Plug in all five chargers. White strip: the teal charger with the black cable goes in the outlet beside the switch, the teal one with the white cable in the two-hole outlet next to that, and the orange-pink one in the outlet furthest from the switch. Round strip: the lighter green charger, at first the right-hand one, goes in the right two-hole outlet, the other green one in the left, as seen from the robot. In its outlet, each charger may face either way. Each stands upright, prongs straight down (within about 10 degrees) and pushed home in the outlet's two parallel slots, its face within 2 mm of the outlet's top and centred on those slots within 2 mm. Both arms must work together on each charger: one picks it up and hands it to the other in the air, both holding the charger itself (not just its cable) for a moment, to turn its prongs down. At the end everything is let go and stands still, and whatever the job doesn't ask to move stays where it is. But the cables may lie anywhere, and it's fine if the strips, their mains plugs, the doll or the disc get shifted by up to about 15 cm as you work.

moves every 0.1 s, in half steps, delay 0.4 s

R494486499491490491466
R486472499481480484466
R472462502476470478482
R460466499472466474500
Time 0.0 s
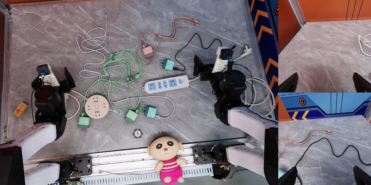C579 R567669320489536593599507509094 L412672306469537587595513528094

R455500486462464471500
R452520476455464468500
R444520473457462468500
R444512477459462468500
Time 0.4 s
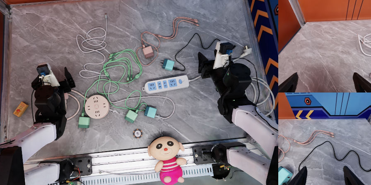C579 R565662322483540590598502517061 L412672306469537587595513528094

R446516477461462469500
R448524475459464468500
R450528472459464468500
R452524474459464468500
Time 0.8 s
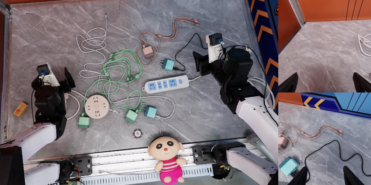C579 R556659322476558578593491536061 L412672306469537587595513528094

R454522474461464469500
R456520474461464467500
R458524472461464467500
R460524471461466467500
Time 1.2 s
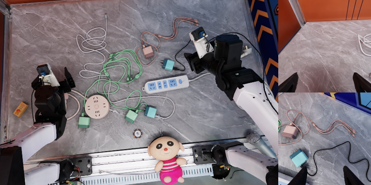C579 R549660322473572564584486552061 L412672306469537587595513528094

R465528469461466467500
R467530467461466465500
R471536467461464465500
R475540468459464464500
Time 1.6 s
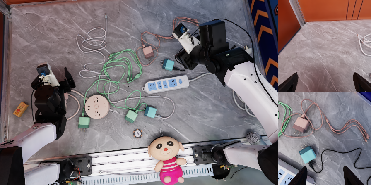C579 R540661322474585547572484568061 L412672306469537587595513528094

R491532467468474473500
R497532466470476475500
R501528466472478478500
R496528476474478478500
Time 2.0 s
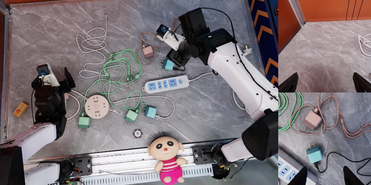C579 R532665322481594529557486581061 L412672306469537587595513528094

R498524476479482482500
R504522472479484484500
R508518475481484484500
R506518480481484484500
